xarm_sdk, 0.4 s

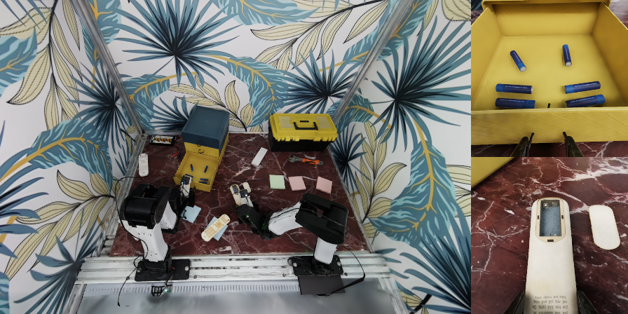R 262 -15 15, 75 25 -61, 33 -95 2, 43. L 345 233 30, 87 -25 -43, -27 -96 -1, 30. Camera -113 76 901, 60 -6 -80, -3 -100 5
right.set_servo_cartesian([262.2, -14.6, 15.4, 178.5, -52.5, 20.2])
right.set_gripper_position(393)
left.set_servo_cartesian([345.1, 233.1, 29.8, -179.2, -64.4, -16.7])
left.set_gripper_position(275)

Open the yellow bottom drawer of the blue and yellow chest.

right.set_servo_cartesian([263.1, -13.5, 17.0, 178.7, -52.6, 19.8])
right.set_gripper_position(0)
left.set_servo_cartesian([346.4, 233.0, 33.4, -179.2, -65.1, -16.5])
left.set_gripper_position(419)
